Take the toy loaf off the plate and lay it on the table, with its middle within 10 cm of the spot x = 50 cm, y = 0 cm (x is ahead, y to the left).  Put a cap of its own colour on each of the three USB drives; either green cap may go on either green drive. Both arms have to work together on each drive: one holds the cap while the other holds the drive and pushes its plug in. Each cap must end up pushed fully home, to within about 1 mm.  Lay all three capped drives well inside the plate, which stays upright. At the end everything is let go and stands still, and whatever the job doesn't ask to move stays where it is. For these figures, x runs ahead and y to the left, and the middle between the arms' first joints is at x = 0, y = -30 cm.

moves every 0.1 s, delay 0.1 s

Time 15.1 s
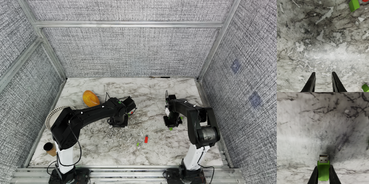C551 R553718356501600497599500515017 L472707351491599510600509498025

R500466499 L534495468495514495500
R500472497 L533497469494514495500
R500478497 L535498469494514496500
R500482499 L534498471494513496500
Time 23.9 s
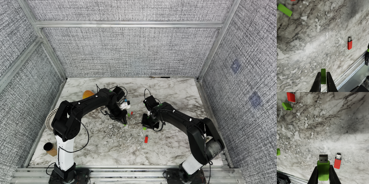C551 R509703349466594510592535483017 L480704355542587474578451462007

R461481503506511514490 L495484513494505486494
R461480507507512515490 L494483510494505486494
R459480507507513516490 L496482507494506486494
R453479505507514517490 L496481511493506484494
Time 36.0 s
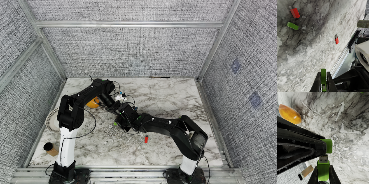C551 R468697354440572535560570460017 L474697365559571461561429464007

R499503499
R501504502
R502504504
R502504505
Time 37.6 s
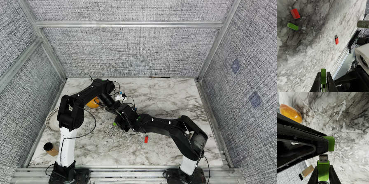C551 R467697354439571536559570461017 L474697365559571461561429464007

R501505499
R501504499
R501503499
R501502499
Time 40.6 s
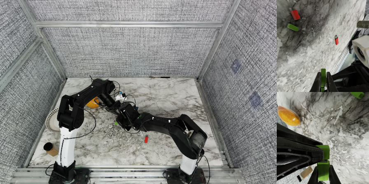C551 R469699356440572535560569460017 L475697365559571462561429464007

R500498501
R500498501
R500498501
R500498501
R500498501
R500498501
R500498501
R500498501
R500498501
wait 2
R500498501
hold
R497499497
R496500494
R494501491500500500490
R494501491
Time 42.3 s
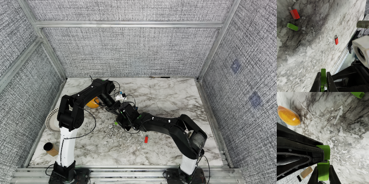C551 R469699356440572535560569461017 L475697365559571461561429464007

R495500490
R495500490 L501501502
R497499492 L501501503
R499498495 L501501503
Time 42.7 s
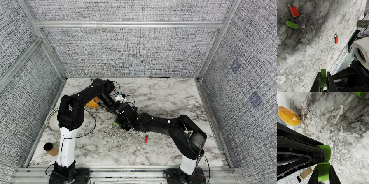C551 R468699355441572536561569461017 L474697364559570460561429465007

R500498496 L501501503
R499498495 L501501502
R498498494 L501501503
R499498495 L501501503
R499498495 L501501502
R499498494 L500500502
R498498494
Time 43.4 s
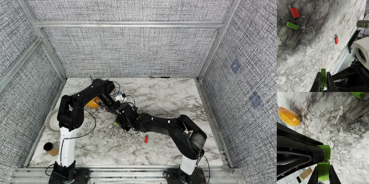C551 R469699355441572537560569461017 L474697364559570461561429464007

R498498493
R498498494
R498499493
R498500494
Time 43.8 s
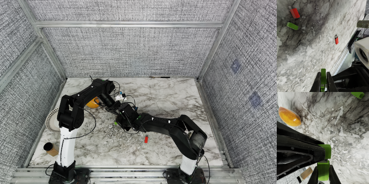C551 R469698355441572537560569461017 L474697365559571461561429464007

R499501495
R500503497
R501503497
R501503498
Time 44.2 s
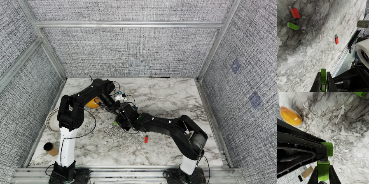C551 R468698355440571536560570461017 L474697365559571461561429464007

R501503498
R501503498
R501503499
R501503499
R501503499
R501502499
R501502499
R501502499
R501502499
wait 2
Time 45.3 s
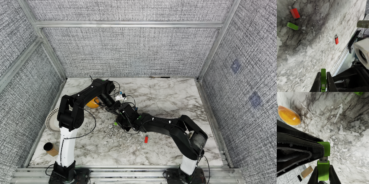C551 R469698355440572536560569460017 L474697365559571461561429464007

hold
hold
R498499499
R498499498500499500490
R498499498
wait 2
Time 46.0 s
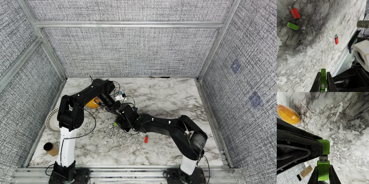C551 R468699354440572535560569460017 L474697365559571461561429464007

hold
hold
R499498501
R499498501
R499498501
R498498501
R498498501
R498498501
R498498501
R498498501
R498498501
R499498501
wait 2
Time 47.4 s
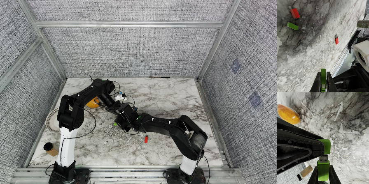C551 R468698354440572535560569460017 L474697365559571461561429464007

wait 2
R500500501
R501500504
R503501506
R504501506
R504503505
R505503507
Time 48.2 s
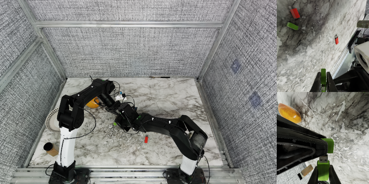C551 R468697354439572534560570461017 L474697365559571461561429464007

R504503505
R503503504
R502504503
R502504503
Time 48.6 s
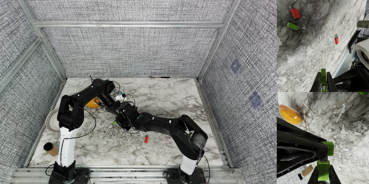C551 R468697355439571535560570461017 L474697365559571461561429464007

R503504503
R503505502
R503505502
R502505501
R501504500
R501504500
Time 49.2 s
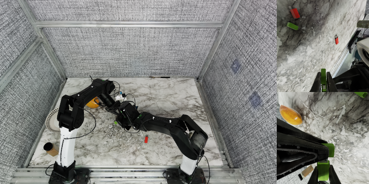C551 R468697356439571535560570461017 L474697365559571461561429464007

R501504500
R501503500
hold
hold
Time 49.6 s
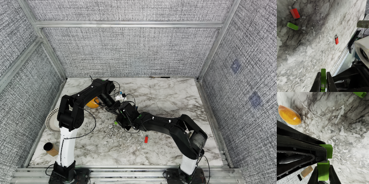C551 R469698356440572535560569461017 L474697365559571461561429464007

hold
R498500496
R496501493
R495500492
R496500493
R496501492
R499501496
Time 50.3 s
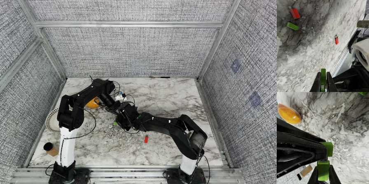C551 R468698355440572534561569462017 L474697365559571461561429464007

R502502499
R503502501
R503502501
R503502501
R502502500
R502502500
R502502500
R502502500
R502502500
R502502500
R502501501
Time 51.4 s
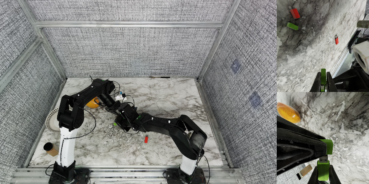C551 R468698354440572534561569462017 L474697365559571461561429464007

hold
R500498501
R500498501
hold
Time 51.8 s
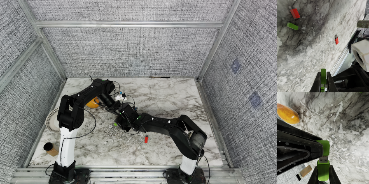C551 R468699354440572534561569461017 L474697365559571461561429464007

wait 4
R500498500
R501498501
R501497501
R501497501
R500497500
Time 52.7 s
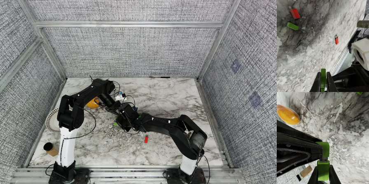C551 R468699354440572535561569460017 L474697365559571461561429464007

R500497499
R499497499
R500497499
R499497499
R500497499
R500497499
R499497499
R500498499
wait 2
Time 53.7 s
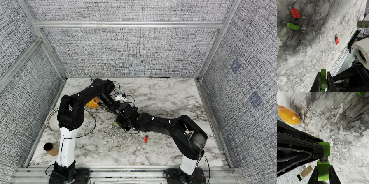C551 R469698355440572535560569460017 L474697365559571461561429464007

hold
R499500501
hold
R500499503
R501499504
R501499505
R501499506
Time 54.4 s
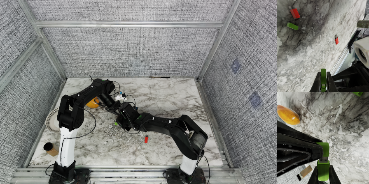C551 R469698355440572534561569461017 L474697365559571461561429464007

R500499504
R499499504
R499499504
R499499504
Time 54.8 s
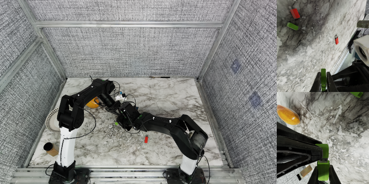C551 R469698355440572534561569461017 L474697365559571461561429464007

R499499504
R499499504
R499499504
R499499504
R499500503
R500502502
R500502502
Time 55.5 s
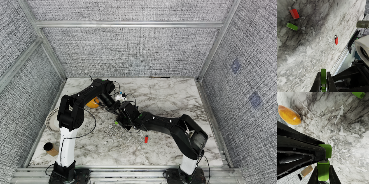C551 R469698356439572534560569461017 L475697365559570461561429464007

R500502501
R500502501
R500502501
R500502501
R500502501
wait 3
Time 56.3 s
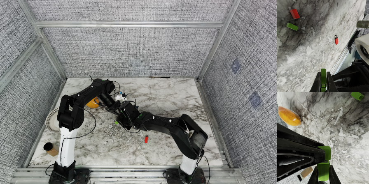C551 R469698356440572535561569461017 L475697365559570461561429464007

hold
R502500504501501500490 L499501498499500501494
R505500508502503499490 L498501495498500501494
R509500515503505499490 L496501491495500503494
R514499522504507498490 L494501488493500504494
R519498529506509497490 L492501483490500506494
R522497534507511496490 L490500479488501507494
R523497534507512496490 L489500478487501508494
R525496538508514496490 L488500474485501509494
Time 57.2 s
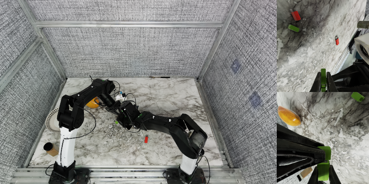C551 R470698357440572534561569461017 L475698365559571462561430463007

R528496540509515496490 L487500471483501509494
R530497542509516495490 L486501469482501510494
R531496544509517495490 L485501467481501510494
R531496544509518495490 L485501466480501511494
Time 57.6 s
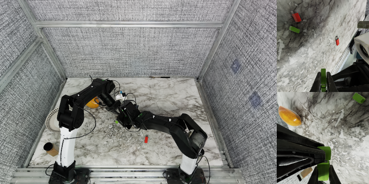C551 R470698357439572534561570462017 L475697366559572463561430462007

R533496546510519495490 L484501464479501511494
R535496548511520494490 L484500462478501512494
R537495550511520494490 L483501461477501512494
R537496551511521494490 L482500460477501513494
R537496550511521494490 L482501460477501513494
R537496550511521494490 L482501460476501513494
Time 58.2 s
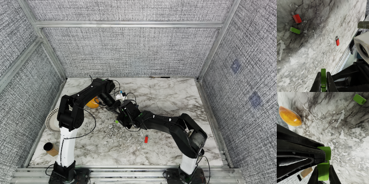C551 R470698358439572534561570462017 L475697366559572463560431461007

R537496550511521494490 L482501460476501512494
R537496549511521494490 L482501459476500512494
R537496549510521494490 L483501459476500512494
R537496549510521494490 L482501459476500512494
R537496549510521494490 L483501458476500512494
R537496548510521494490 L483501458476500512494
R537496548510521494490 L483501458476500513494
R537496548510521494490 L482501458476500513494
R537496548511520494490 L482501458476500513494
R537496548511520494490 L482501458476500512494
R538496548511520494490 L482501458475500512494
R538496548511520495490 L482501458475500512494
R538496548512520495490 L483501458475500513494
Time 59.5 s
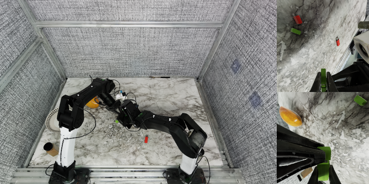C551 R470698358439571534561570463017 L475697367559572464560431460007

R539496548512519495490 L483501458475500512494
R539496548512520495490 L482501458475500512494
R539496548512520495490 L482501458475500512494
R538496548512520495490 L482501458475500513494
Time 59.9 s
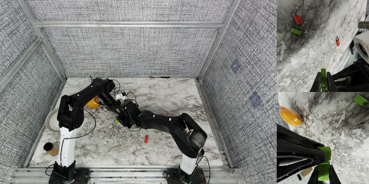C551 R470698358438571534561570463017 L475697367559572464560431460007

R538496548512520495490 L482501458475500513494
R538496548512520495490 L483501458475500513494
R538496547512520494490 L483501457475501513494
R538496546511520494490 L483501457475501513494
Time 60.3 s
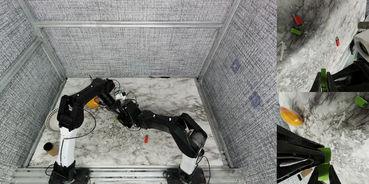C551 R470698359438571534561570463017 L475697367559572464560431460007

R538496546511520494490 L483502457475501513494
R537496546511520494490 L482501458476501513494
R537496545511520494490 L482502457475501513494
R537496545511520494490 L482502457475501513494
R536496545511520494490 L482502457476501513494
R537496545512520495490 L482502458476501513494
R537496545513521496490 L482502458476501513494
R537496544513521496490 L482502458476501513494
R538496544513521496490 L483502458475501513494
